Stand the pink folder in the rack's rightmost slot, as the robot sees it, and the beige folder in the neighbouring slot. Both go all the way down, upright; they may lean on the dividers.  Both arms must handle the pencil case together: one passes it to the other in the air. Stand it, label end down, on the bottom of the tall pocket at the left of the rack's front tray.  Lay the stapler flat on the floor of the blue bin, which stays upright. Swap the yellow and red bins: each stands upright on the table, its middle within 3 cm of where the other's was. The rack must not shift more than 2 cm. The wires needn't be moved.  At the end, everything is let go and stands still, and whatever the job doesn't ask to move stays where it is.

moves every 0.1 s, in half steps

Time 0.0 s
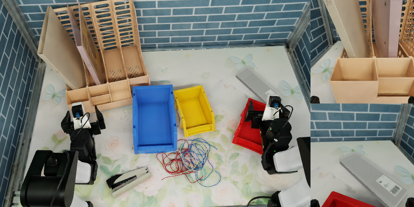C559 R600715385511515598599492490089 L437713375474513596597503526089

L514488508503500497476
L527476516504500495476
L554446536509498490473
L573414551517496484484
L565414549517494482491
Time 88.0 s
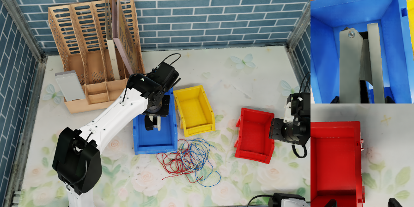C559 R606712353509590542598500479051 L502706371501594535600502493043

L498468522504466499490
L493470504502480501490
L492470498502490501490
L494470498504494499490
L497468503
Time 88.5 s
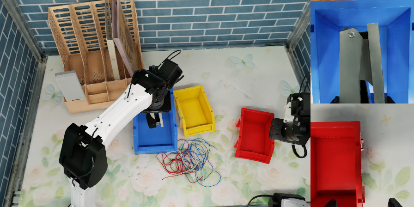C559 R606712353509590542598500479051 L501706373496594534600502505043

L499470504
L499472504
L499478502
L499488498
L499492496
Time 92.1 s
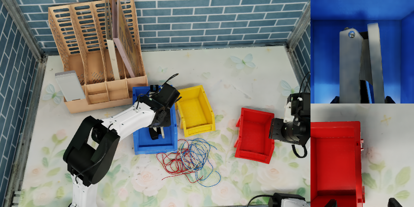C559 R606712353509590542598500479051 L503734375499592539600499506043

L489548487490500508490
L489548487490500508490
L489542487490500506490
L492526492495500505490
L499508498
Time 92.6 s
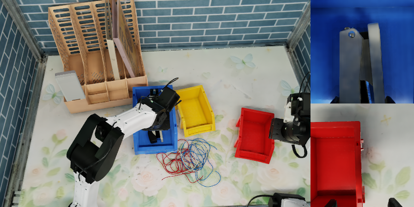C559 R606712353509590542598500479051 L502739373496593536600502506043

L501504498
L499504498
L499504498
L499504498
L496504499
L498504499
L499504498
L499504498
L499504498
L498504499
R499510504 L498504499498500499515
R498520508 L498504499498500499515
R498544516 L499504498498500499514
R495560526 L500502494
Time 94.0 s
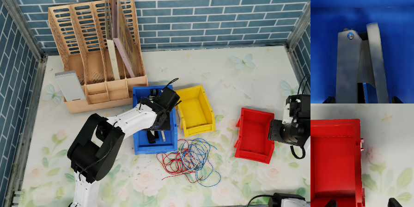C559 R606717353509591541598500479051 L502740374496593536600502506056

R497570532 L499488496
R496566536 L501474498
R498552539508500500500 L501444498
R498542537508500500500 L502414501
R498524531508500500500 L504372501
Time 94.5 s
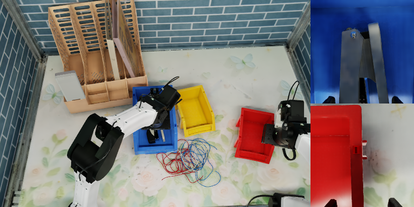C559 R606730357509592539598499479051 L501736373494594534600504506056

R498514524508500500500 L502340501
R497506518 L492322490509504496500
R497504512 L478322475512508495500
R496504507 L444348445524520496500
R497506503 L423370431536532496500
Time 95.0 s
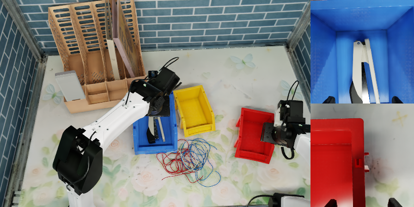C559 R606730359509590543598500479051 L499709371500591542600500500056

R498506501 L405388422550542493500
R496506501 L406390435561546490500
R496506499 L419390449568550487500
R496504499 L432390452570554486500
L458404466559550487500
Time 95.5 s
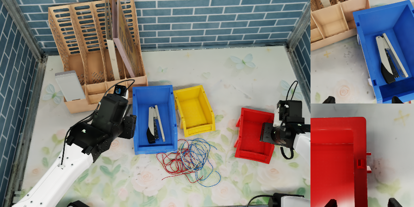C559 R606731359509590542598500480051 L476694355515572567598499479056

L478420473548544490500
R500500500498500499460 L507444489531536494500
R500500500498500499460 L520466495519528497500
R500500500500500500469 L523472498514520495500
R502498501500500500489 L517474498512514495500
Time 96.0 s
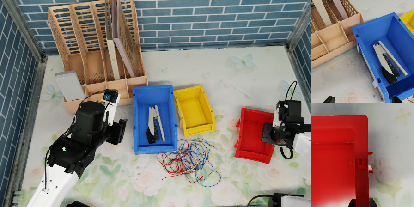C559 R606731359509591542598500479009 L473689353525563573594502466056

R502496501500500500493 L515474500510510492500
R502496501500500500493 L512474501510508492500
R502496501500500500493 L508474500510506494500
L504480499507504496500
L502488501
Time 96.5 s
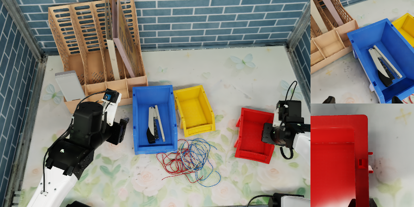C559 R606731359508591542598500479009 L475686353530560574592501462056

L499494502
hold
hold
hold
hold
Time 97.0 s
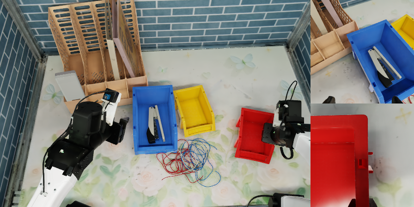C559 R606731359508591541598500479009 L475686353531559575592501461056

hold
hold
R501488504
R500480506
R499458527
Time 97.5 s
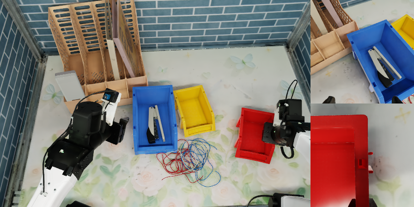C559 R606730359508591540598500479009 L475686353531559575592501461056

R499440549
R498446582
R499466603
R496492613
R494502619
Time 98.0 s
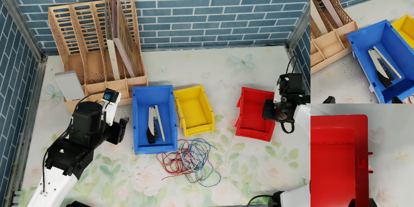C559 R606721378508591541598500480009 L475686353531559575592501461056

R495500623
R496498628
R496498628
R495500625
R494504621
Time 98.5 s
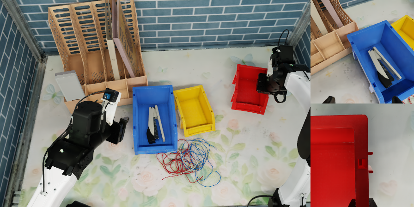C559 R606720405508590542598501481009 L475686353531559575592501461056

R495506617
R496520596
R496532576
R495548542494504498493
R495556526494504498493
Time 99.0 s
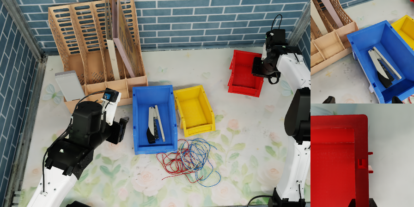C559 R606724423508591542598500481009 L475686353531559575592501461056

R495554511
R495546511
R497534512
R497532510
R496532505
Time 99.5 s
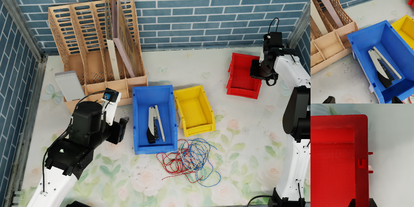C559 R605728424508591541598500480009 L475686353531559575592501461056

R496530505
R495528503500502500540
R495528503500502500540
R496528501500502500530
R496530499
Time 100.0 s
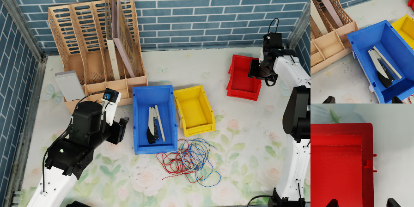C559 R605729425508590542598500480049 L475686353531559575592501461056

R497526497
R498516499
R500510500
R502506499
R501490496
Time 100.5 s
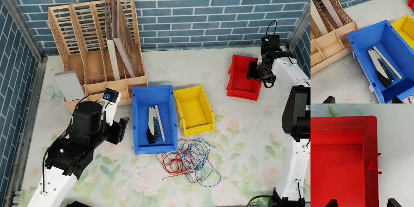C559 R605731425508590542598501480050 L475686353531559575592501461056

R500476492
R496442484
R494408478
R475388464502496499500
R457376453506490500500
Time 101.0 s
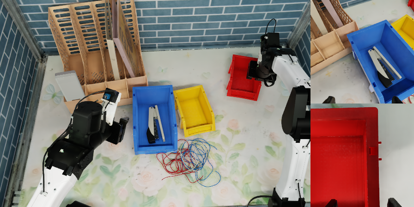C559 R603726422508592539598499480050 L475686353531559575592501461056

R422394429508480500500
R396424409508472500500
R381456399504468499500
R376464408506466500500
R380460417512466501500
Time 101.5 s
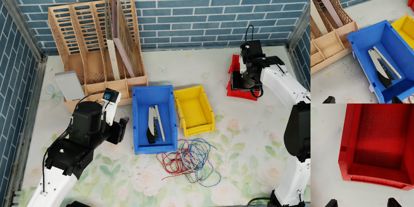C559 R580719403501592539600499501050 L475686353531559575592501461056

R383456420514468502500
R387454421515470504500
R388456426515472504500
R414462441514478504500
R439464456512486503500
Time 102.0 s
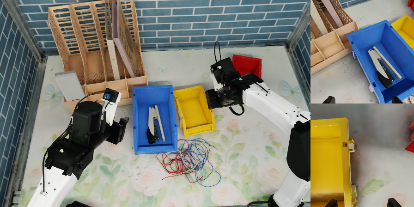C559 R555718386491591541597499524050 L475686353531559575592501461056

R474466480509496505500
R495466495509500505500
R506466502507502504500
R506466502508502502500
R506466500508502502500
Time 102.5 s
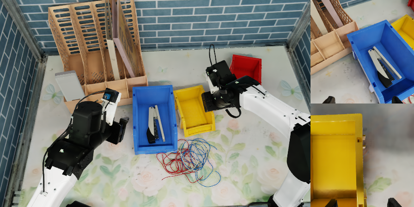C559 R553717385490591541597499525050 L475686353531559575592501461056

R506466500508502502500
R504470499507500504500
R504480499
R504494499
R502506499
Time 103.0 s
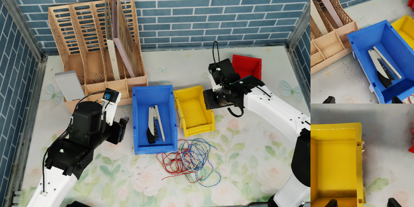C559 R553712385489588545597500525050 L475686353531559575592501461056

R501508498
R501508498
R501506498
R499506498
R498506499
R498506499
R498504499
R498504499
R498504499
R497514503
R496522507
R491544518
R486562527
R485572533
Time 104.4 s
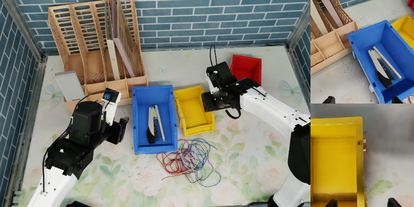C559 R553720385490590543597499525050 L475686353531559575592501461056

R486570536
R486554536
R488542536508500502500
R490528528506500502500
R492518523
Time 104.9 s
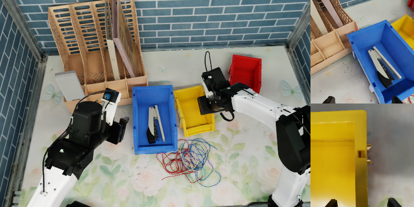C559 R551730389490590542597499525050 L475686353531559575592501461056

R496510515
R497504512
R497504510
R500504508
R500506508502500501460
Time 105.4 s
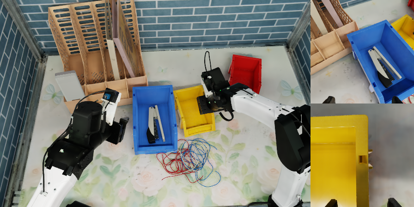C559 R551730390489589543597499525041 L475686353531559575592501461056

R500504508502500501460
R498504506502500501470
R499502502500500500490
R500502500500500500492
R500502500500500500493
R500502500500500500493
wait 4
R500494500
R500486500
R505462497500502500493
R510438494500504500493
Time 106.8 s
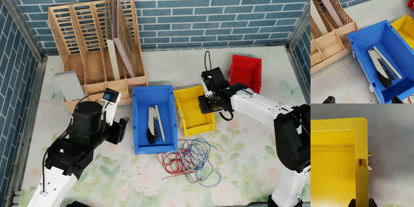C559 R551731391489589543597500525009 L475686353531559575592501461056

R539428480500514500493
R565422468504524501493
R593426455506536502493
R608442445506544502493
R614460440506548502493
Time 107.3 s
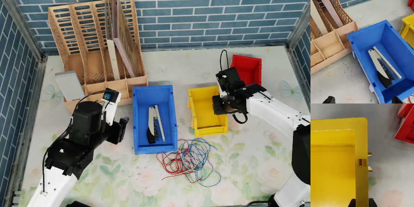C559 R565724384497590544599498510009 L475686353531559575592501461056

R614470438504548501493
R614468440505548504493
R613464444507550504493
R611466441508550502493
R610470439506548502493
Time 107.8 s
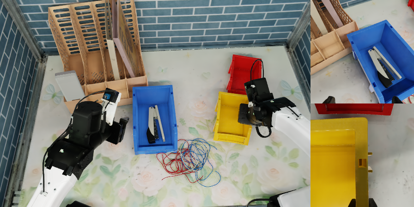C559 R588722372510590543598499481009 L475686353531559575592501461056

R606476440506544502493
R601482443504542499493
R579498455504530499493
R558512468504520499493
R534522482506510500493
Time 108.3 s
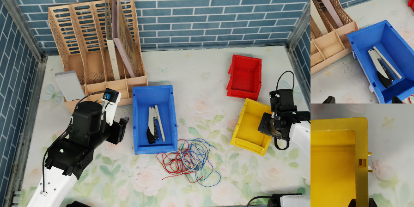C559 R606726362519591537591497459009 L475686353531559575592501461056

R519520497508504500493
R506510508512500501493
R502504515514498502493
R499502512510498501493
R498500506506498500493
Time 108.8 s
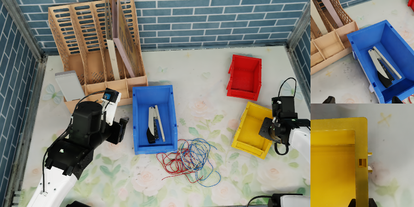C559 R607730362519589540591499459009 L475686353531559575592501461056

hold
R500496500
R501496498
R501496498
R499496498
R501496498
R501496498
R501496498
R501496498
R501496498
R502496499
hold
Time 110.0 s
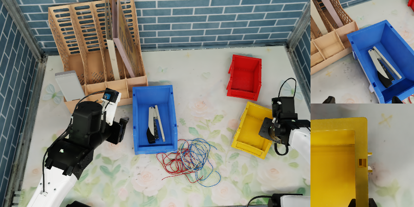C559 R607730362519589541591499459009 L475686353531559575592501461056

hold
hold
hold
hold
R499498502502502501540
R499498502502502501540
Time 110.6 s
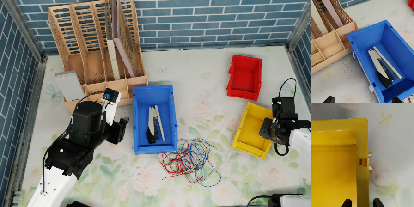C559 R607730362519589541591499459034 L475686353531559575592501461056

R499498502502502501530
hold
hold
hold
hold
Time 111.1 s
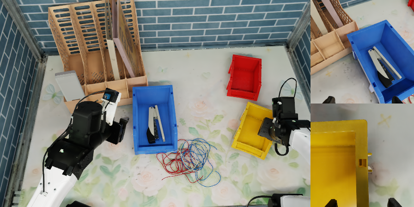C559 R607730362520589541591499459050 L475686353531559575592501461056

hold
R499486498
R497472495
R495436488
R492406485
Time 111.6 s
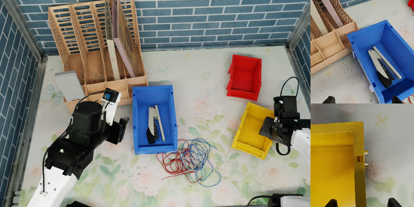C559 R607725361520588542591500458050 L475686353531559575592501461056

R489392501
R489402511
R490432553490498499500
R490456589485498500500
R489482622485494500500
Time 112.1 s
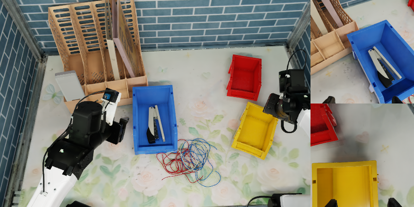C559 R606706374520587545591501458050 L475686353531559575592501461056

R490492636487490501500
R488508642492482500500
R487520646491474502500
R485534645491466502500
R486536648491464502500
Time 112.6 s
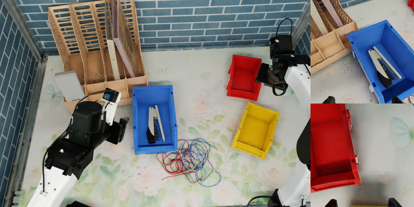C559 R605708406516589543594499466050 L475686353531559575592501461056

R487532615491468502500
R485526583491472504500
R487520534491478504500
R489516509491484504500
R491516495491488502500
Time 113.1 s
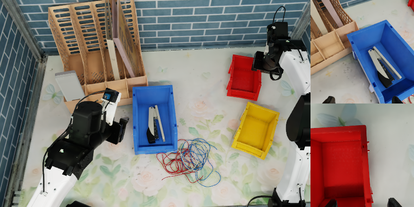C559 R604711419511589544597500476050 L475686353531559575592501461056

R492516498491492502500
R492514500493492502500
R493514502495492503500
R494514500495494503500
R496512499
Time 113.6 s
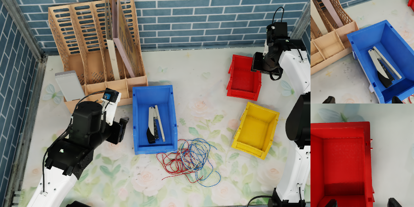C559 R603712419509590542598500479050 L475686353531559575592501461056

R498506499
hold
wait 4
R507508504
R511518507
R517540515
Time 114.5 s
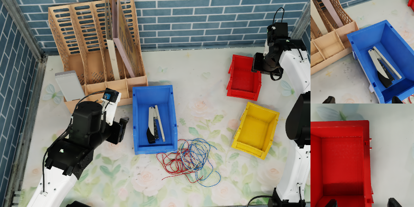C559 R604713419509591541598500479050 L475686353531559575592501461056

R519562522
R515580523
R508586523
R502574521
R500560521
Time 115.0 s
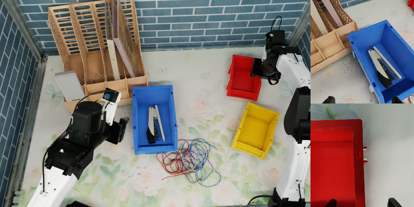C559 R607726423509591540598499479050 L475686353531559575592501461056

R500540515
R499528510
R501520504
R500518500
R499518498
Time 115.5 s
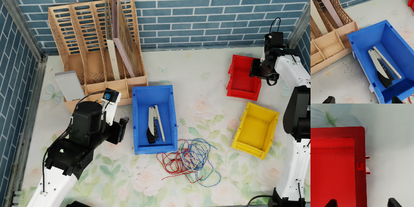C559 R607728425509590542598500479050 L475686353531559575592501461056

R499520496
R500520494496498499460
R500520494496498499460
R500518494498498499469
R499512496498500499489
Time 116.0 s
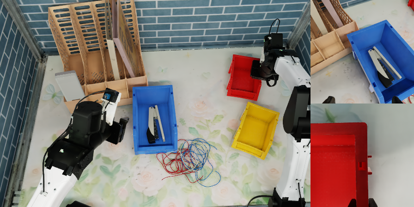C559 R607729425509590542598500480009 L475686353531559575592501461056

R499508496498500499492
R498508493498500499492
R500508494498500499492
R500508494
R500508494
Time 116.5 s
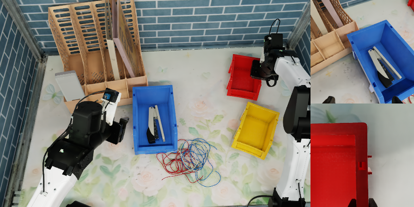C559 R607729425508590543598500480009 L475686353531559575592501461056

R500508494
R500508494
R500508494
R500508494
R500508494
R500508494
R500508494
R500508494
R500508494
R500508494
R500506494
R500498492
R500488492
R497452489
R493418488
R488374484
R486342490
R464346480504496499492
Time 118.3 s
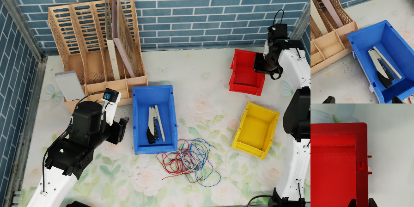C559 R606716424508591541598500481009 L475686353531559575592501461056

R444366462504490499492
R412412434500482500492
R394428419502476501492
R383426418508472500492
R381422428516470502492
